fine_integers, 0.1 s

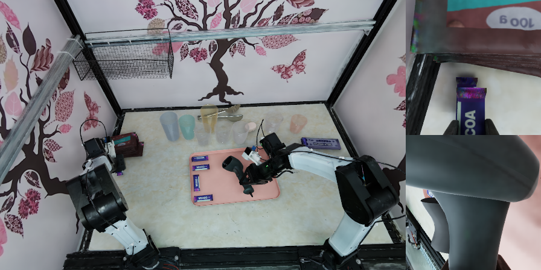R 262 -41 73, -13 69 -71, 27 -67 -69, 34. L 355 503 59, 52 14 -85, 27 -96 1, 23. Camera -120 76 886, 60 5 -79, 2 -100 -5
26192,-4073,7303,-23351,-3878,241,3362,35519,50281,5894,-29250,-4063,-8483,2250

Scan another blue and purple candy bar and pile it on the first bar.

26191,-4073,7303,-23330,-3878,243,0,36204,51028,4873,-29257,-3671,-8837,1156
